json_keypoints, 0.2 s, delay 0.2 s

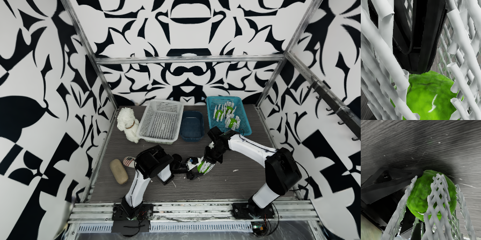R 227 -82 86, -14 40 -90, -33 -88 -34, 5. L 219 -61 25, 12 -96 -25, -99 -12 1, 67. Camera -127 63 907, 63 0 -78, -1 -100 0
{"right": {"points": [243.7, -130.6, 194.6, 231.1, -71.2, 90.4, 222.8, -93.3, 81.8]}, "left": {"points": [205.0, 54.6, 54.5, 176.1, -66.2, 25.2, 262.4, -55.5, 24.6]}}

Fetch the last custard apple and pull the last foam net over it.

{"right": {"points": [243.5, -132.2, 203.5, 229.9, -73.3, 99.2, 222.1, -94.3, 91.1]}, "left": {"points": [205.0, 54.6, 54.6, 180.4, -65.7, 25.2, 258.1, -56.0, 24.7]}}
